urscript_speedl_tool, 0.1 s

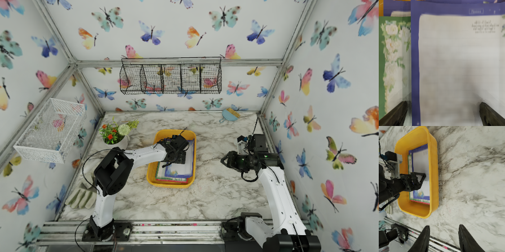R 161 697 360, -50 77 40, 82 57 -6, 40. L -93 860 475, -2 91 42, 100 6 -8, 92. Camera 901, -1 77 63, 100 1 0

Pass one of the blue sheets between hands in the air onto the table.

speedl(in_tool([0.000, 0.000, 0.000, 0.00, 0.00, 0.00]), a=5) # right
rq_move(146) # right
speedl(in_tool([-0.003, 0.001, -0.001, -0.23, -0.03, -0.04]), a=5) # left
rq_move(0) # left
